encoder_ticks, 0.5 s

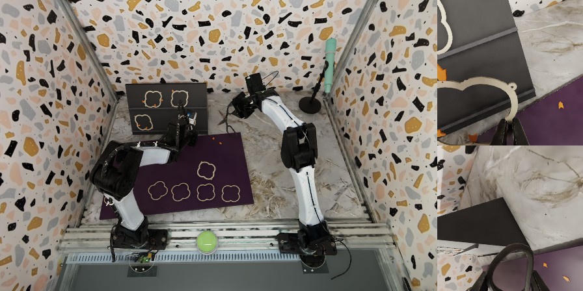R joints 21 137 124 -39 -25 67, 541 -33 142, 39 58 -71, -46 -55 -70, 39. L joints -22 101 48 22 -7 4, 444 145 113, 84 -22 -49, -31 -94 -12, 5. Camera -199 -11 928, 56 4 -82, 3 -100 -2
2286,3611,3464,1599,1765,2815,39,1802,3196,2597,2299,1971,2090,5

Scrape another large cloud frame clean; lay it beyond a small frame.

2286,3611,3464,1599,1765,2815,0,1725,3125,2568,2283,2024,2139,0
